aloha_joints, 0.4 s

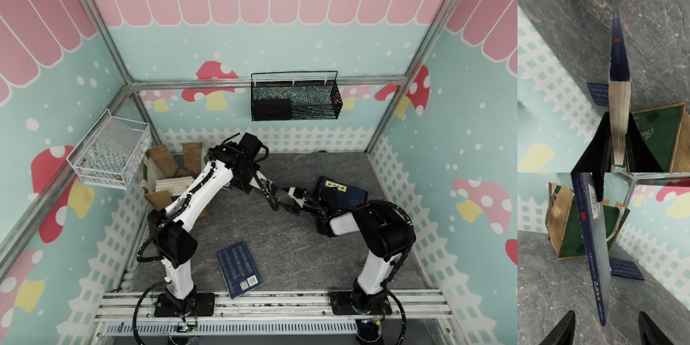R joints 20 105 35 66 -44 -19, 356 -48 153, 43 90 -7, 87 -40 29, 56. L joints -34 106 113 -73 -2 86, 361 74 242, 36 -17 -92, -81 43 -40, 9. Camera -129 47 890, 64 0 -77, -1 -100 0
[-0.594, 1.857, 1.980, -1.271, -0.039, 1.505, 0.10, 0.352, 1.829, 0.616, 1.147, -0.760, -0.340, 0.60]

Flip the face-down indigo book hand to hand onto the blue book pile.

[-0.592, 1.852, 1.973, -1.279, -0.034, 1.511, 0.00, 0.349, 1.841, 0.628, 1.221, -0.727, -0.388, 0.60]
